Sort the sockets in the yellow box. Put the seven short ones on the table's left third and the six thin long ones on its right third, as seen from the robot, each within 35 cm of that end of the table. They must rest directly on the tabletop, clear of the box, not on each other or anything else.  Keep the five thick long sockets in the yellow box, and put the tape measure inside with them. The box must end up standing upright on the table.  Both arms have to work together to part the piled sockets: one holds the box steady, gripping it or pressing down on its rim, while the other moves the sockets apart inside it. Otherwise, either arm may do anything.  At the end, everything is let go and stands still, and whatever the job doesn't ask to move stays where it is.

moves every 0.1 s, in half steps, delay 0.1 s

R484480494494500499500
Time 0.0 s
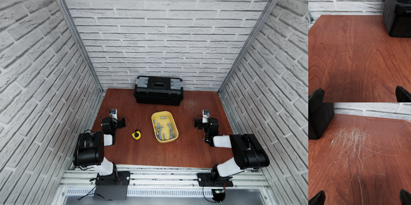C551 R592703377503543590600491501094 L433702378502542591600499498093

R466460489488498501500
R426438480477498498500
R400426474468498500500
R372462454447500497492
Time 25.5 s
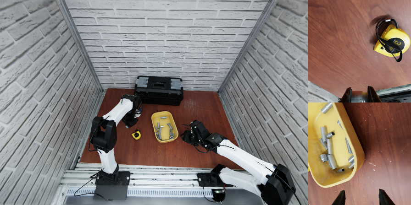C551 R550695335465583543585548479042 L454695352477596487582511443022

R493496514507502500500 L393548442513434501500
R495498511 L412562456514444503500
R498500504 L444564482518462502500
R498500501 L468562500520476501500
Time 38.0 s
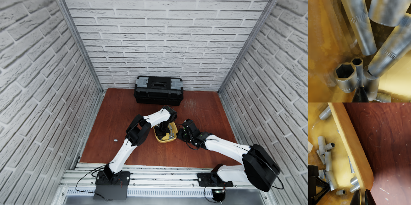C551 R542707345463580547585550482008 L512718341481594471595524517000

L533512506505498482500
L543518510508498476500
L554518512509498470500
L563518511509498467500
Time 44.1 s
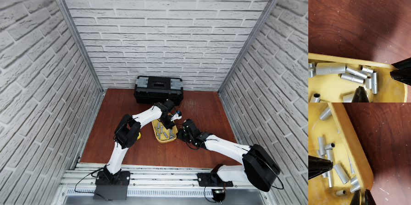C551 R542707345463580547585550482008 L535705355543590494541475413000

L511544534519472497500
L511532534517482493500
L511520531515490494500
L510520525511494495500
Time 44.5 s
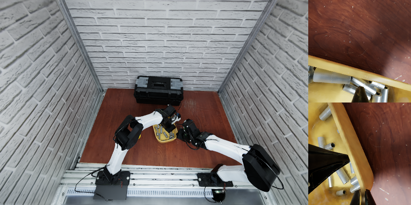C551 R542707345463580547585550482008 L535713357542591504553480417000

L505520518508496497500
L502528513507496500500
L498528508
L500526507
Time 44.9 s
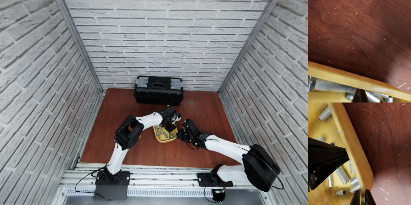C551 R542707345463580547585550482008 L536715358543590507553481418000

L500520510
L500518510
L498516508
L497516507
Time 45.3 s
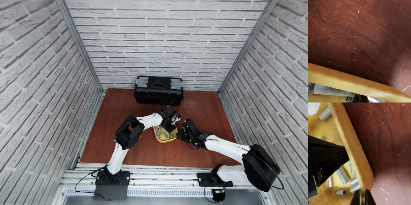C551 R542707345463580547585550482008 L537716358544590508554481418000

L496514505
L496514505
L496514505
L497512507
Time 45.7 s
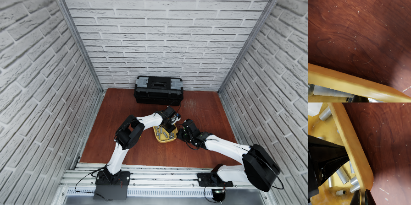C551 R542707345463580547585550482008 L537717359544590508554481418000

L496510505
L498510504
L497510502
L496510501
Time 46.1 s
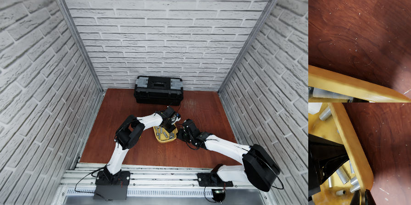C551 R542707345463580547585550482008 L537717359544589510554482418000

L494510499
L493510497
L495508496
L495508496
